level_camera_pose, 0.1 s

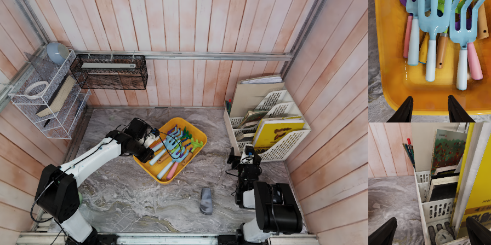R 274 806 449, 15 15 98, 99 -1 -15, 89. L -174 810 436, 24 93 27, 74 0 -67, 45. Camera 933, 0 79 61, 100 0 0
R569702362515515598599499485089 L457703359524593527574500433045

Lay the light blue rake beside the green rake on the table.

hold
